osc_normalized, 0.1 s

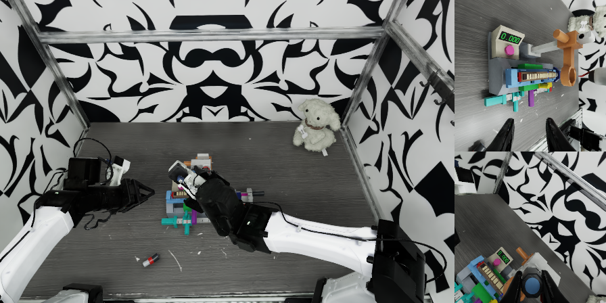R 278 34 285, 86 45 -24, 50 -70 51, 20. L 274 180 185, 43 -64 -64, 0 -71 70, 31. Camera -130 -47 861, 64 -1 -77, -1 -100 0

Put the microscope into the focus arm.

[-0.002, -0.001, -0.042, 0.006, -0.007, -0.002, 0.89, 0.000, 0.000, 0.000, 0.000, 0.000, 0.000, 0.32]
